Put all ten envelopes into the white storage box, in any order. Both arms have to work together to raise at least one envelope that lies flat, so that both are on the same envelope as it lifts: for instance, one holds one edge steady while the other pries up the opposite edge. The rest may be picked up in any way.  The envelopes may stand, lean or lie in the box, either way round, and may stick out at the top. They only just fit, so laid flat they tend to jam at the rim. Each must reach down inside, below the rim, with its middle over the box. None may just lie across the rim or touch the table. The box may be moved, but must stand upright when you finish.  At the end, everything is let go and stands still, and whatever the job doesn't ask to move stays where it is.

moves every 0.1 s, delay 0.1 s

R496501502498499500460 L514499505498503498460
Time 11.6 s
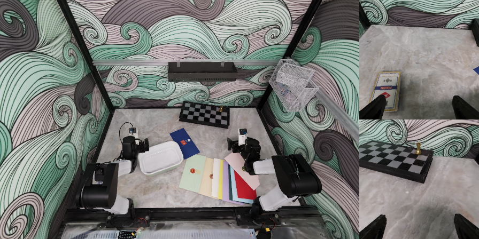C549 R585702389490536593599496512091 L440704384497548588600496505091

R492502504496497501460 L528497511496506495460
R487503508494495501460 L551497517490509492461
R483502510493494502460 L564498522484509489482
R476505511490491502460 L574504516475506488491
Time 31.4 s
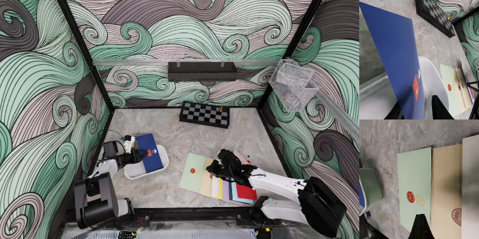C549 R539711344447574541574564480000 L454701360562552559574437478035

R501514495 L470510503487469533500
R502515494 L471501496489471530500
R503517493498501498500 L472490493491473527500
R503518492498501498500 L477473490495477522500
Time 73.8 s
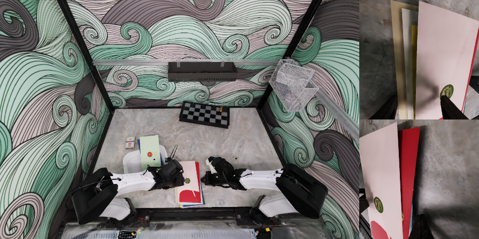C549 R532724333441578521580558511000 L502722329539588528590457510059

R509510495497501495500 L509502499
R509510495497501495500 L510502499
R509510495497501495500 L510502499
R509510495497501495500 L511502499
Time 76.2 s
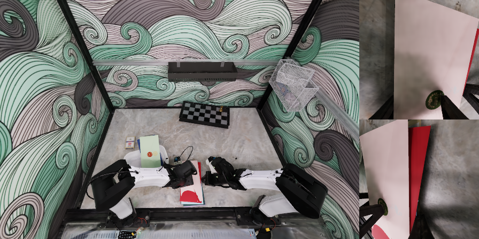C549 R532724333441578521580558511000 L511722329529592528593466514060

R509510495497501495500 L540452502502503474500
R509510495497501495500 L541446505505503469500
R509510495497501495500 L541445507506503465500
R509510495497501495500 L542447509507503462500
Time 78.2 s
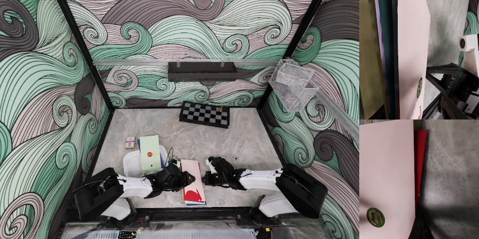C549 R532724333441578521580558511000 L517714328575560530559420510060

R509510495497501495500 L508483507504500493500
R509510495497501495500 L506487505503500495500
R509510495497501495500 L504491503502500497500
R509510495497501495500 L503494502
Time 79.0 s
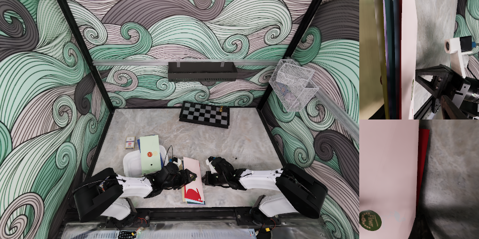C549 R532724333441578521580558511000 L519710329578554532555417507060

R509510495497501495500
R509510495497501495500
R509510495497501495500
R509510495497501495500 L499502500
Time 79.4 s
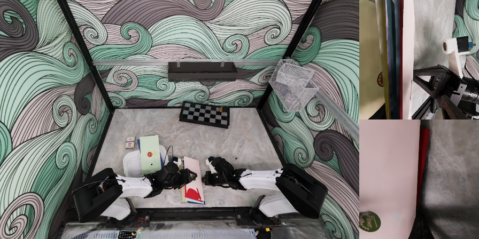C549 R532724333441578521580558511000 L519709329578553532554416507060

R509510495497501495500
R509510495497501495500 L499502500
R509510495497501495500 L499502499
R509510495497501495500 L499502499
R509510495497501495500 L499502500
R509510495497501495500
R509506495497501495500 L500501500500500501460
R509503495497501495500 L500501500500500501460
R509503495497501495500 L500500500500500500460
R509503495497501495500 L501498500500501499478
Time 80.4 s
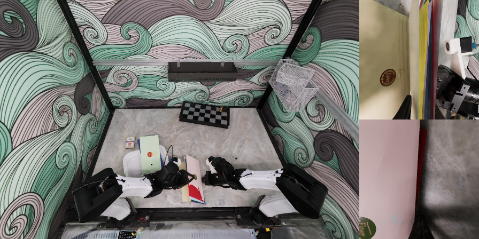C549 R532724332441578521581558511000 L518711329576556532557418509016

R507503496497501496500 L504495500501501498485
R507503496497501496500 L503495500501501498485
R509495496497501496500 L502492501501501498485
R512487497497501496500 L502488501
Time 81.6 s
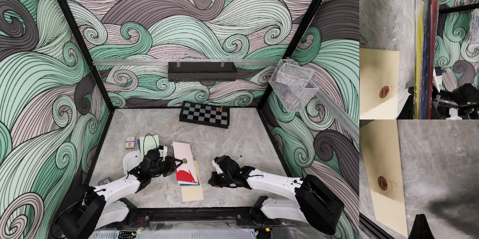C549 R541720329450585515586550506000 L499695348581537545536408511016

R484477514505500510500 L446487524516507490490
R484477515505500510500 L445484520521507492490
R484476516505500511500 L444477517527507495490
R483475517505500511500 L443472516531506498490
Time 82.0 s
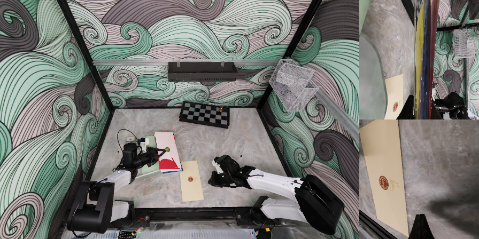C549 R541720329449585514586551506000 L479692358581525554529404501016

R483475517506500511500 L443467516534505503490
R482474517506500511500 L443466515536504506490
R483475517506500511500 L453481509533504510490
R483474517506500512500 L462498504529503512490
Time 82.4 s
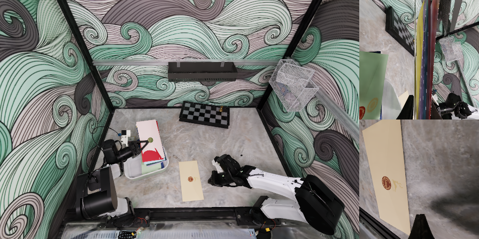C549 R541719329447584514585553506000 L454682368577508563534411470016

R483474517506500512500 L483515494520503511490
R483474518506500512500 L497523489514503510490
R483474518507500512500 L505524489509503507490
R482474518507500511500 L506527490504502503490
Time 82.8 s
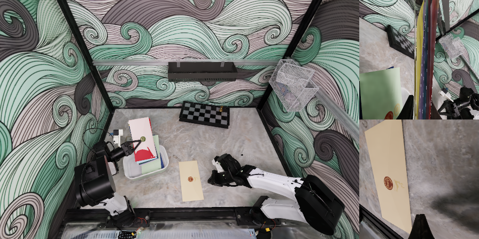C549 R540719329446583513584554505000 L449685368577505564542421456016

R482474518507500511500 L504525493
R483473518507500511500 L504522493
R483474518507500511500 L504515493
R483474518507500511500 L504512493
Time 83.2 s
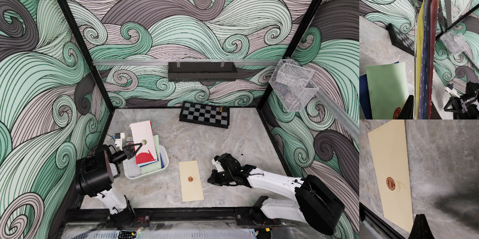C549 R540718330445582513583555505000 L449691367577505564543423453016

R483474517507500511500 L504511493
R484475517507500511500 L504510493497501499490
R484475517507500510500 L504510493496501498490
R484475517507500510500 L504511492496501498490
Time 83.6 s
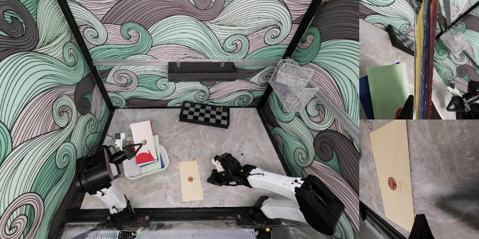C549 R540718330444582513583556505000 L449691367577504564545425451016

R485475517507500510500 L504511492495501498490
R486478515506500509500 L503509494496501498490
R491485510505500506500 L502506496497501499490
R495492505503500504500 L501504498
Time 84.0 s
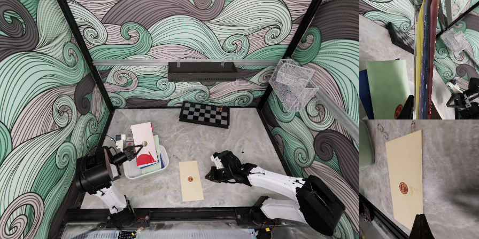C549 R536713333438577517578562508000 L450693366578505563543424452016

R498496502 L501503498
hold
hold
R502502499
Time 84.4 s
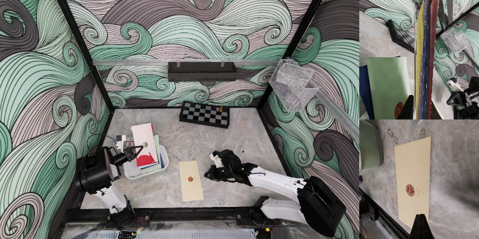C549 R535712334436575518577563509000 L450694365578505563543422454016

R502502499
R501502499
R501502499
R501502499
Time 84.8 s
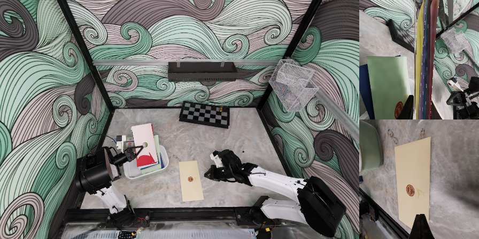C549 R535711334436575518577563509000 L451694365578505563543422454016

R501502499
R501502499
R501502499
R501502499
R501502499
R501502499
R501502499
R501502499
R501502499
R501503499 L501497499500500500521
R501504499 L502495498500500500521
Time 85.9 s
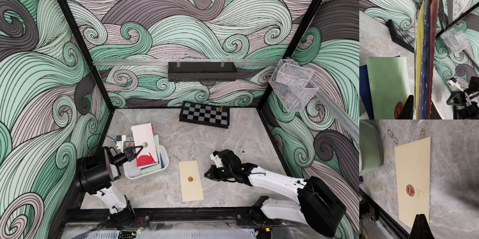C549 R535711334436575518577563508000 L451694365578505563543423453018

R501505499 L502496498500500500518
R500505500 L502500498
R499505501 L499509502494492508500
R499506501 L496515505491483517500
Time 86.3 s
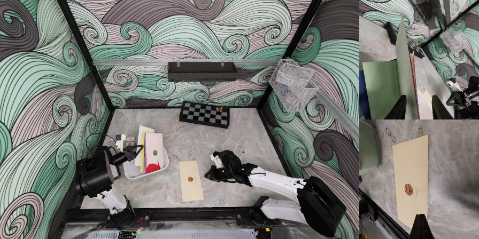C549 R536712334436575518577563508000 L451692365577506563545424452035

R499507501 L491518507488476526500
R499506502 L487527508485473530500
R498506502 L482533504480471529500
R498505502 L477531501480471529500
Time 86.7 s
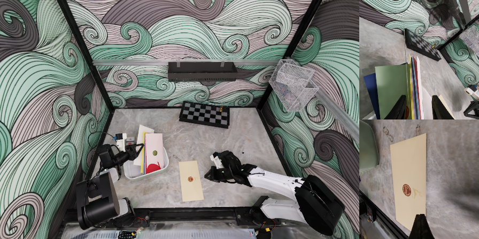C549 R536714334437575518577563508000 L450691366560523576569437465035

R498506502 L475519495483474526500
R499506502 L475509491485476524500
R499506502 L477497483487480519500
R499506502 L481487477488483516500
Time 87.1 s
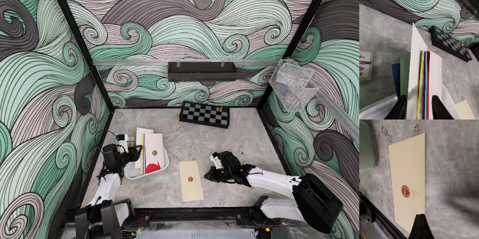C549 R536715334437575518577563508000 L446692364534543583587453489035

R499505502 L505495476484493508500
R499505501 L529508477478503500500
R499505501 L552526473468510494500
R499506501 L561534468461510492500
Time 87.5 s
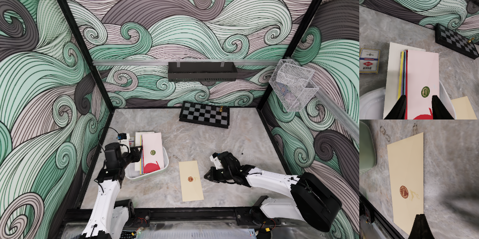C549 R536716334436575518577563508000 L453688357532555577591458492035

R499506501 L566531462459509495500
R498505501 L564527458459507499500
R498504501 L560525455460504506500
R498505501 L556525454462503511500
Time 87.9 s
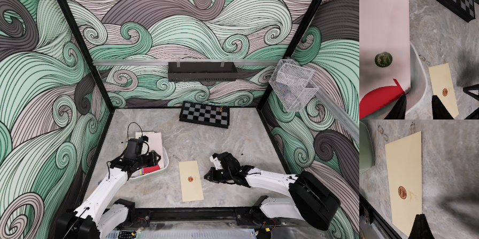C549 R535717334436575518577563508000 L476695347547575546587451492035

R499505500 L550535459466499518500
R499505500 L542544465470496522500
R499504500 L530550476477491523500
R498504500 L522549485483489522500
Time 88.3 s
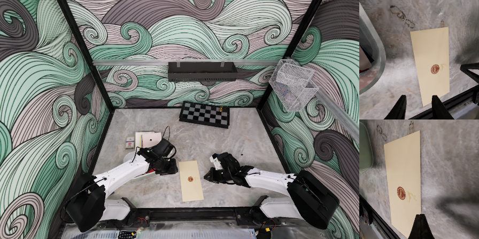C549 R535718334436575518577563508000 L496706334539591512592461497035

R499505500 L514539492490488518500
R499505500 L512531496494489515500
R499509500 L506522500498491510500
R499512500 L502518503500493507500
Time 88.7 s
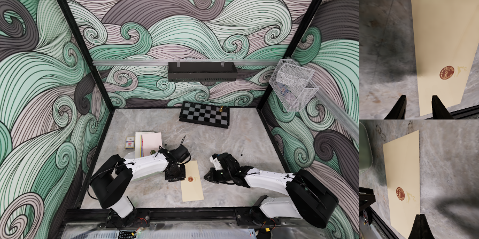C549 R535719334436575518577563508000 L503718329524597500597476507035

R499513500 L498516504501494505500
R498511501 L497516502501496505500
R497508503 L494517500500497506500
R497507502 L492518497499497507500
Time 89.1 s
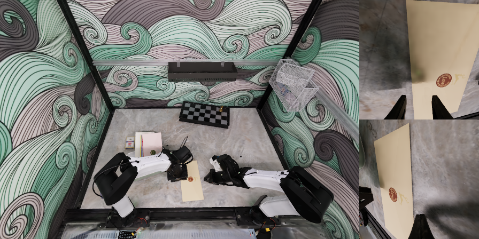C549 R536723333437576517577563507000 L505720331525597502596475510035

R497506502 L491518496499497507500
R497505502 L491517496499498507500
R497505501 L491516496499498507500
R499506500 L491515496499498507500
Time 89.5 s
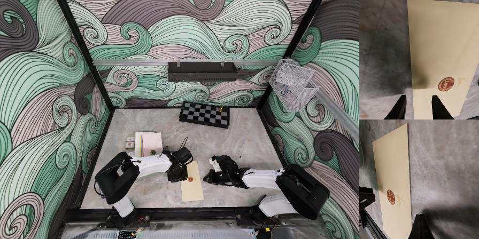C549 R535724334436575518577564508000 L505722331525597503596475510035

R500506499 L491514496499498507500
R500506498 L491513496498498508500
R501506498 L491513495498498508500
R501506497 L491512495498498508500
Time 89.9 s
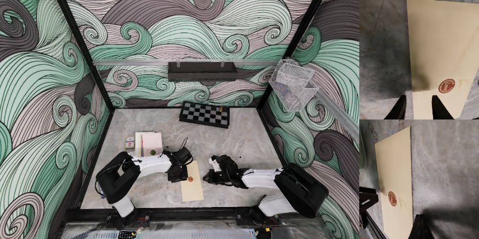C549 R535724335435574519576564508000 L505723331524597502596475510035

R501506497 L491510496499498507500
R502506497498499498500 L492508496499498506500
R503506496498499497500 L493506497499499504500
R503505496498499497500 L494505498499499504500
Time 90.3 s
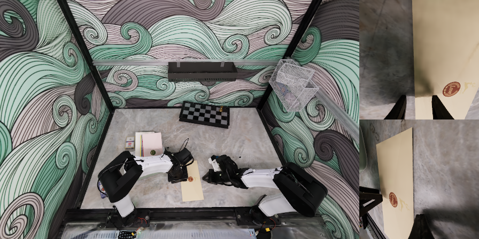C549 R534724335435573519576565509000 L505724331522598503597478512035

R504505496498500497500 L494505498499500503500
R504505496498500497500 L494505498499500503500
R502508498498500497500 L501504500499500503500
R501511500498500497500 L507503501499500503500
R501510500498500497500 L510503501499500503500
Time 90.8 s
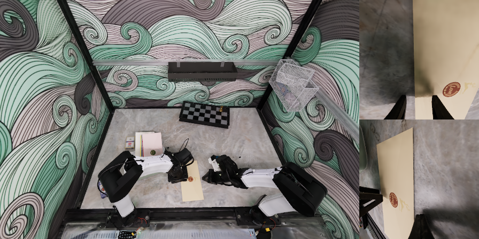C549 R534724335434573519575565509000 L505724331521598502597479512035

R503510498498500497500 L511504500
R507510496497501496500 L510504500
R507510496497501496500 L510504500
R508510495497501496500 L510504500
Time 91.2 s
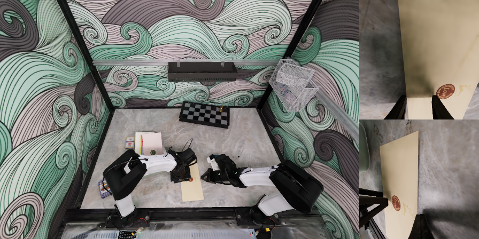C549 R532724336433572519574566510000 L508724331519598502597481512035

R508510495497501496500 L511504500
R508510495497501496500 L511504500
R508510495497501496500 L513504500
R508510495497501496500 L516504500
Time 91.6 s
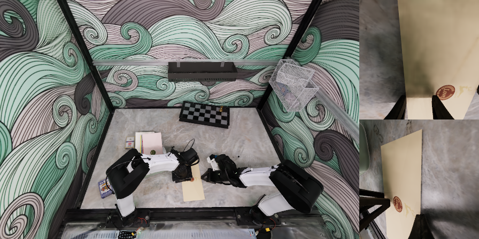C549 R532724336433572519574566510000 L509724332517599502598483512035

R508510495497501496500 L518504501
R508510495497501496500 L522504501500500496500
R508510495497501496500 L526504501500501493500
R508510495497501496500 L530503501500501490500
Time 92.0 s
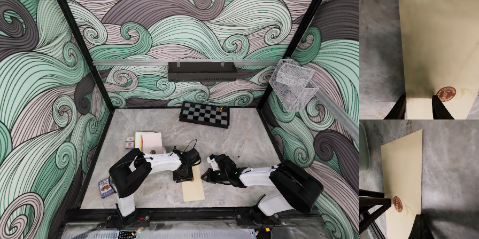C549 R532724336433572519574566510000 L509725332512599502598487514036

R508510495497501496500 L534503502500501488500
R508510495497501496500 L535490502500502487500
R508510495497501496500 L535476502501502486500
R508510495497501496500 L536468502501502481500
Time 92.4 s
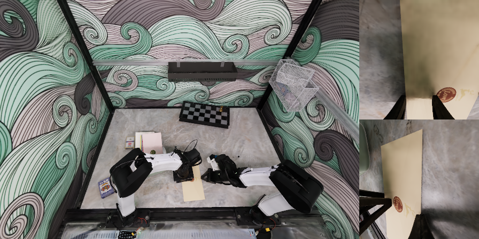C549 R532724336433572519574566510000 L509725332512599502598488514036

R508510495497501496500 L537461502502502477500
R508510495497501496500 L538455503503502470500
R508510495497501496500 L539452504504502464500
R508510495497501496500 L539456507504503458500
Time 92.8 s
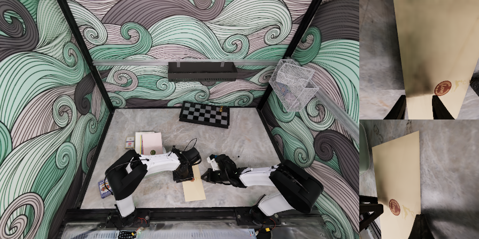C549 R532724336433572519574566510000 L510718330520598502597479514036

R508510495497501496500 L539459509505503456500
R508510495497501496500 L536464510506503456500
R508510495497501496500 L534464510508504457500
R508510495497501496500 L524468508507503461500
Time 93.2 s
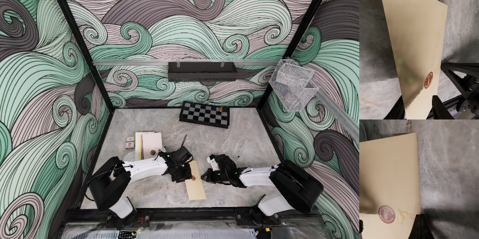C549 R532724336433572519574566510000 L515713330548587505586452515036

R508510495497501496500 L517472508506503465500
R508510495497501496500 L516475507506503473500
R508510495497501496500 L516476507505503481500
R508510495497501495500 L515480506505502487500
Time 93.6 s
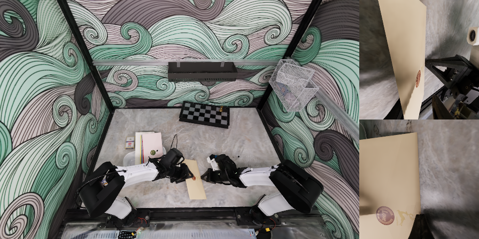C549 R532724336433572519574566510000 L517711331569572507571430513036

R508510495497501496500 L510488506505502490500
R508510495497501496500 L507499504504501492500
R508510495497501496500 L506508503503501494500
R508510495497501496500 L506506503502501495500
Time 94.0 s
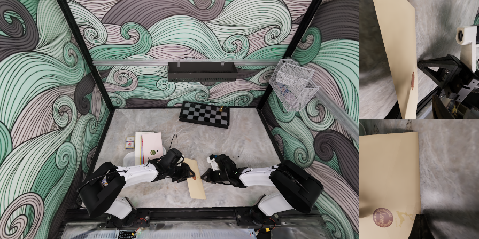C549 R532724336433572519574566510000 L518711331572569509568427511036

R508510495497501496500 L506500504502501495500
R508510495497501496500 L506492504503502494500
R508510495497501496500 L506491504503502494500
R508510495497501496500 L505493503502502495500
